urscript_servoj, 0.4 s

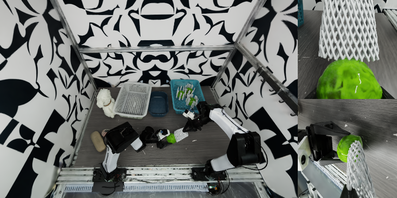R joints 6 87 64 -72 -41 -4, 226 -169 142, -13 64 -76, 12 -75 -65, 3. L joints -49 115 33 65 31 8, 210 -78 49, 13 -95 -29, -99 -14 2, 67. Camera -127 63 907, 63 0 -78, -1 -100 0
servoj([0.1089, 1.5107, 1.1240, -1.2643, -0.7089, -0.0784]) # right
rq_move(246) # right
servoj([-0.8481, 2.0070, 0.5751, 1.1257, 0.5466, 0.1470]) # left
rq_move(69) # left

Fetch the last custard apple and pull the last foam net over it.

servoj([0.0698, 1.5324, 1.1760, -1.3520, -0.7445, -0.1270]) # right
rq_move(255) # right
servoj([-0.8479, 2.0160, 0.5721, 1.1636, 0.5467, 0.1451]) # left
rq_move(95) # left
